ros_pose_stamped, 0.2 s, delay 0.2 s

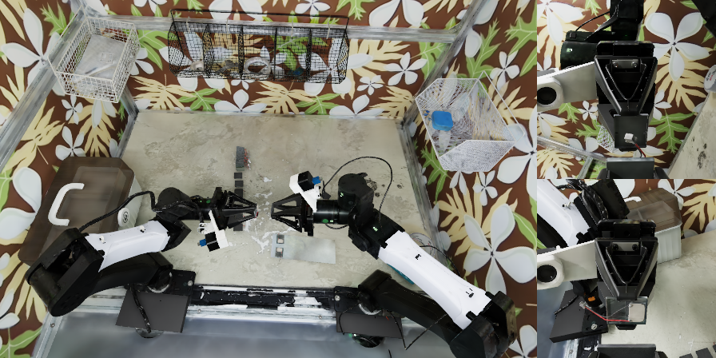R 137 -18 284, 1 98 -18, 96 -6 -26, 28. L 138 43 273, 0 -99 17, -27 -17 -95, 22. Camera -169 -16 926, 52 3 -85, 9 -100 2
right_pose: {position: {x: 0.1369, y: -0.0184, z: 0.2837}, orientation: {x: -0.614, y: -0.463, z: -0.390, w: 0.506}}
right_gripper: {position: 0.0280}
left_pose: {position: {x: 0.1383, y: 0.0426, z: 0.2733}, orientation: {x: 0.088, y: -0.638, z: 0.758, w: 0.103}}
left_gripper: {position: 0.0220}

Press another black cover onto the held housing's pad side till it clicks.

right_pose: {position: {x: 0.1392, y: -0.0034, z: 0.2841}, orientation: {x: -0.614, y: -0.464, z: -0.389, w: 0.507}}
right_gripper: {position: 0.0146}
left_pose: {position: {x: 0.1382, y: 0.0426, z: 0.2735}, orientation: {x: 0.087, y: -0.638, z: 0.758, w: 0.104}}
left_gripper: {position: 0.0088}
